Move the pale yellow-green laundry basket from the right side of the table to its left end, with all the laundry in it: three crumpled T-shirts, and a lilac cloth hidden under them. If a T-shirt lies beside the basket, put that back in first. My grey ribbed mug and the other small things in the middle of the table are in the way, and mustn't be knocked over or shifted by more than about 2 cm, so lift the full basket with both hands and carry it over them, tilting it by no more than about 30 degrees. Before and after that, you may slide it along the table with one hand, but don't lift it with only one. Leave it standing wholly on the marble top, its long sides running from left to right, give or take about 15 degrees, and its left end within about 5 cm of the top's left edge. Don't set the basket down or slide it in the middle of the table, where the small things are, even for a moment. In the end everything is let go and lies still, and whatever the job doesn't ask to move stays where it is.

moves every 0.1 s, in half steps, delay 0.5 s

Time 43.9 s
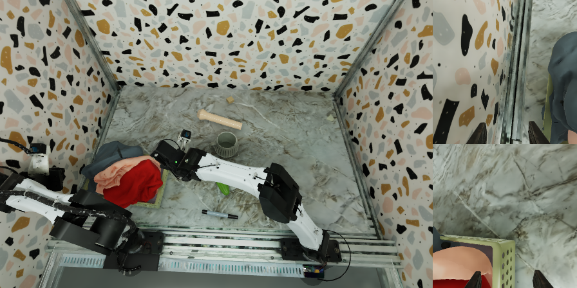C559 R460691348468577556589545490044 L368666327483569571598513511035

R444350547544494540500 L571544480480512465500
R446376541538494536500 L567544483480512467500
R452414535530496531500 L567542483480512469500
R457450526521496523500 L563540483482512471500
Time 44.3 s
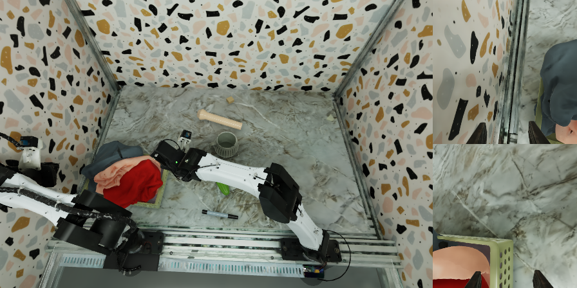C559 R460688348467575557589545492044 L370662326485570570599510512035

R463472520513496519500 L559532483485508475500
R467478516509498518500 L553526485489506477500
R471484512507498518500 L547522488491504476500
R477488511505500516500 L539518488493502478500
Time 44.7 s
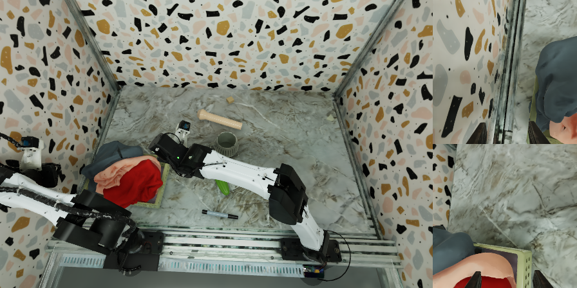C559 R457674352460564566585553500044 L371663326488572568599506510035

R480496507503500512500 L534514490493500482500
R488504505500500506500 L526512493495500486500
R492512502 L518508495497500490500
R496516500 L510506497500498494500
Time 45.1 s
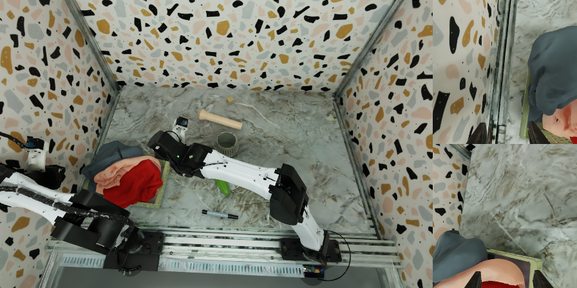C559 R455671353456559568582557503044 L374665325493575566600503507035

R498516500 L504504498
R500514498
R500508498
R500504498
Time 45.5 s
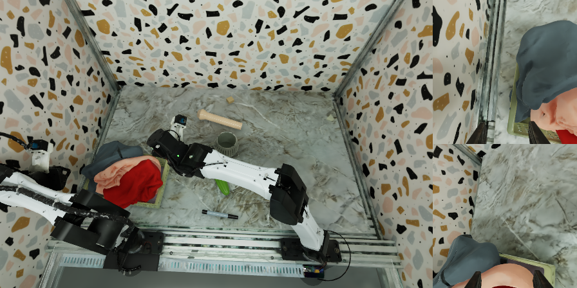C559 R453669354454556569579561504044 L378666324498577564600497507035

R500504498
R502504498
L500496502
L500496502
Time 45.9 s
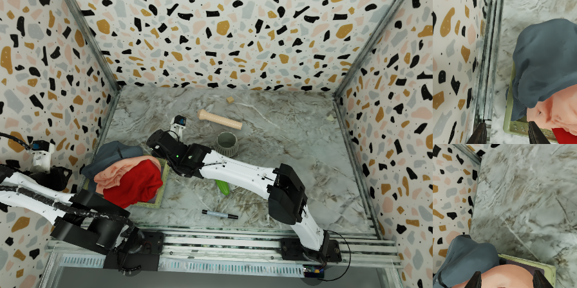C559 R453670354454556569580560504044 L378667324499577564600496507035

L498496502
L498496502
L498496502
L500496502
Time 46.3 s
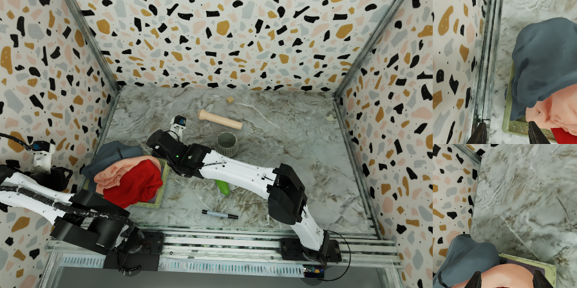C559 R453671354454556568579561504044 L378667324499577563600495507035

hold
hold
hold
hold
hold
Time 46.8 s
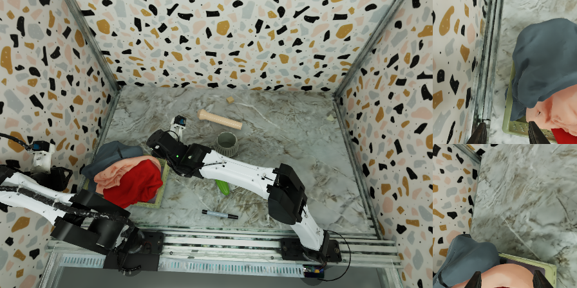C559 R453671354454556568579561504044 L378667324498577564600496507035

hold
hold
hold
hold
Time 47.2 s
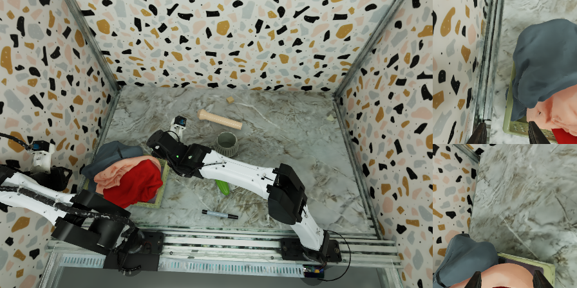C559 R453671354454557568580560503044 L378667324498577564600496507035

done
